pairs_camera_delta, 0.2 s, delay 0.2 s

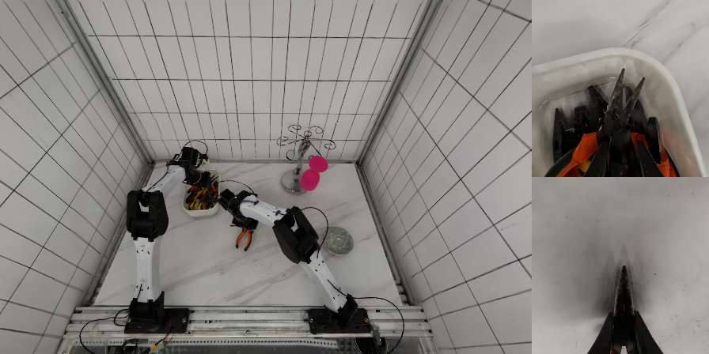R -70 206 976, 12 44 89, 95 19 -23, 17. L -280 28 1067, 22 27 94, 97 7 -25, 23. Camera 899, 0 -65 -76

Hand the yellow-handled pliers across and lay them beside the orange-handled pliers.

R: position x=-19 y=-16 z=+1 rotation rx=+0.5 ry=-10.6 rz=-9.6 grip=-17 | L: grip=-23
